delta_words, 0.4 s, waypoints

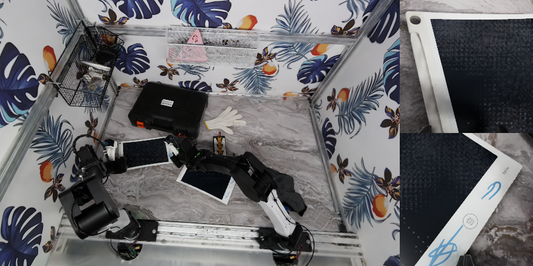R -113 930 448, -53 72 46, 66 0 75, 0. L -343 895 388, 25 77 59, 96 -28 -4, 54. Camera 944, 1 85 52, 100 -1 0

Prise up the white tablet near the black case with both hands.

R left 7 down 18 near 23 tipnear 3 ccw 3 tipright 1 L right 31 up 28 away 8 tipaway 4 ccw 9 tipright 11 close 1
